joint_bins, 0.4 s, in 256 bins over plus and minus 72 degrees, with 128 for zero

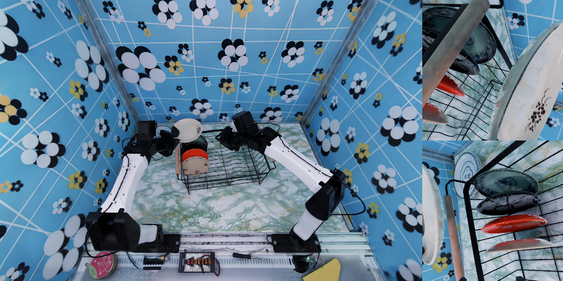R joints 39 99 98 -40 -8 62, 366 22 280, 49 59 -64, -11 -68 -72, 33. L joints -1 76 73 -38 26 -73, 370 218 268, 65 -46 -60, 54 -28 80, 5. Camera -134 56 882, 64 1 -77, 0 -100 -1

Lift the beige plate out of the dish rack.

130 126 116 137 128 82 89 153 121 119 130 121 128 0
